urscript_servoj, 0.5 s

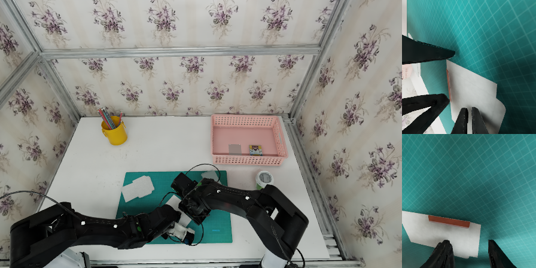R joints 50 99 58 -38 -2 89, 207 -41 30, 11 18 -98, -61 -77 -21, 43. L joints -63 92 31 13 -17 71, 205 12 19, 55 -43 -72, -58 43 -70, 3. Camera -115 -77 881, 64 0 -76, -1 -100 0
servoj([0.8642, 1.7245, 1.0207, -0.6715, -0.0357, 1.5597]) # right
rq_move(128) # right
servoj([-1.1063, 1.6063, 0.5351, 0.2233, -0.2957, 1.2341]) # left
rq_move(246) # left

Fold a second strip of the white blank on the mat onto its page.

servoj([0.8745, 1.7570, 1.0163, -0.6382, -0.0093, 1.5726]) # right
rq_move(125) # right
servoj([-1.1047, 1.6096, 0.5379, 0.2006, -0.2914, 1.2338]) # left
rq_move(247) # left
